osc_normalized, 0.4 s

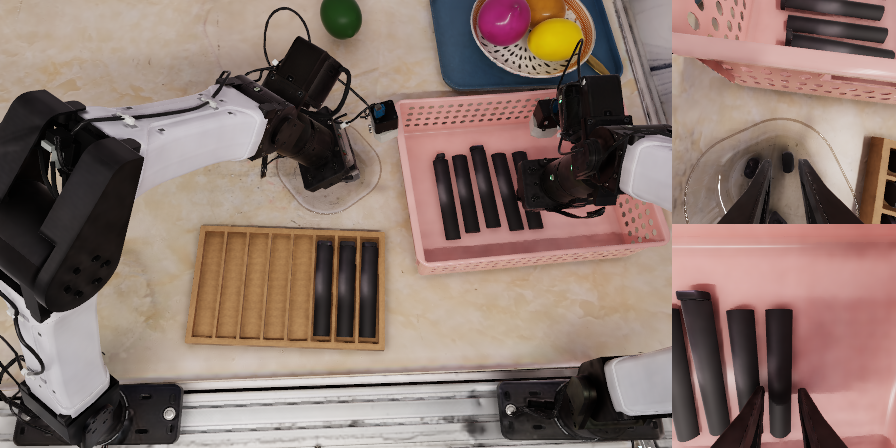R 305 -294 24, 26 -2 -97, 7 -100 3, 31. L 342 -16 38, 11 -53 -84, -97 -23 2, 23. Camera -5 16 710, 36 -2 -93, -1 -100 1

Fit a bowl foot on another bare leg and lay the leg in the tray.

[0.002, 0.002, 0.002, 0.000, -0.002, -0.006, 0.37, -0.002, 0.001, -0.004, 0.001, 0.002, 0.001, 0.54]
